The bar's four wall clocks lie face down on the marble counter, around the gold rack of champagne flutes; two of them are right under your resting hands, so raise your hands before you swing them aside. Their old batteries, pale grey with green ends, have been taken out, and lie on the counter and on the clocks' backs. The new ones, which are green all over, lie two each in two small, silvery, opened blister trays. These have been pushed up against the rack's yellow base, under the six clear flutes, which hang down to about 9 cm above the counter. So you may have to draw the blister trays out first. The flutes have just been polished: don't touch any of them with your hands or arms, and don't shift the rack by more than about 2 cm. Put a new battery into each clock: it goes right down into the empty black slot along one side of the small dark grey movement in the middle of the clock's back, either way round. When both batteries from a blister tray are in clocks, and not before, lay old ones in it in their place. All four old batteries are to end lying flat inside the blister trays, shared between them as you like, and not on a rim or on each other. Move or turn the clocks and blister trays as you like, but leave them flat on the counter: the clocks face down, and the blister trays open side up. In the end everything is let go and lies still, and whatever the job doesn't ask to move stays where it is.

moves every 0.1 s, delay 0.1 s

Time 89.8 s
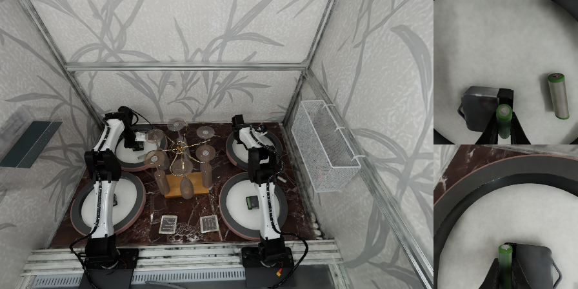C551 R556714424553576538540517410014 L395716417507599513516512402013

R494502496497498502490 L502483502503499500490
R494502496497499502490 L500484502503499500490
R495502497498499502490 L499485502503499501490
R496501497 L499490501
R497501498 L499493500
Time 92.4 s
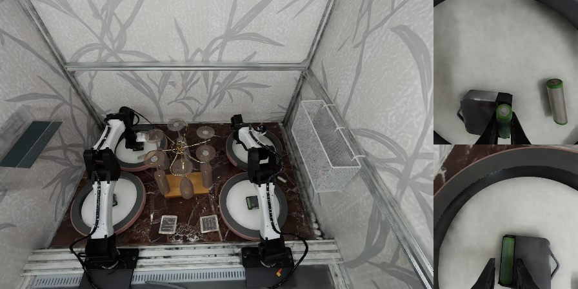C551 R553714423550578537542515411024 L396717417507599515516513402014

R503501501 L499503502
R503501501 L498503502
R502501501 L498503502
R502501501 L499503502
R502501501 L499503502
R502501501 L499503502
L499503502
L499503502
L499503502
L499503502
L499503502
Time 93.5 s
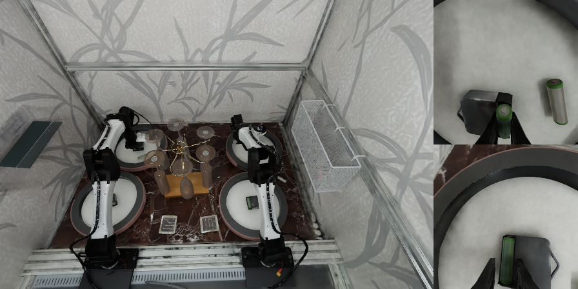C551 R553714423550578537542516411024 L396717417507599515516514402014

L500502502
L500502502
L501502502
R501494501 L499502502
R501487501 L497502502
R500475495498501502505 L496501502
R500462488496502504505 L495501502
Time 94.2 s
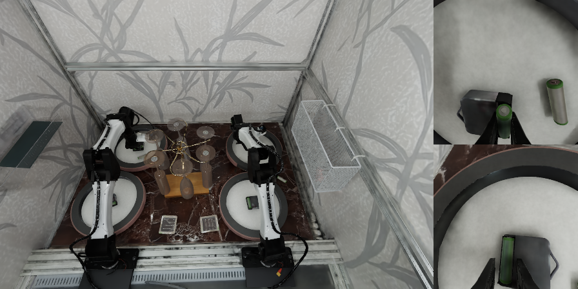C551 R553714422550579536542514410025 L396717417507599515516514402014

R498457468490505512500 L493501501
R496455450486508519500 L492501501
R496468446486510520500 L491501501
R497476450489511519500 L490501501
R497492470496508512500 L489501501
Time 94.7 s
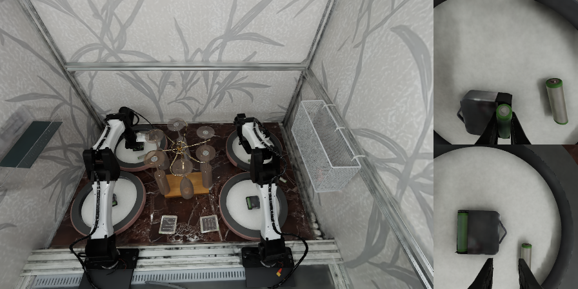C551 R552710404537592511535497406028 L396717416507599515515514402014

R496505489502505507500 L487501501
R497500506507503503500 L487501501
R499487517511502502500 L488501501
R499482520512501501500 L488501501
R499482520512501501500 L488501501
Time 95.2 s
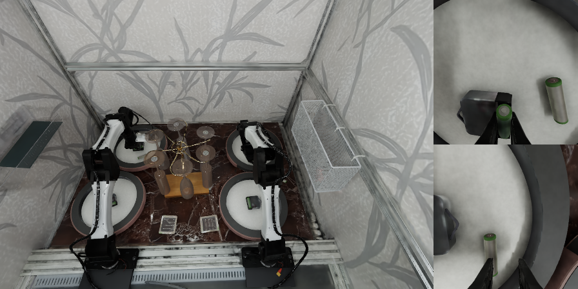C551 R551715394530595499530490405028 L396717416509598515514514402014

R498482520511501501500 L488501501
R499484519511501501500 L488501501
R499484516509500500500 L489501501
R500484513508500500500 L492501501
R501485509506500499500 L494501501
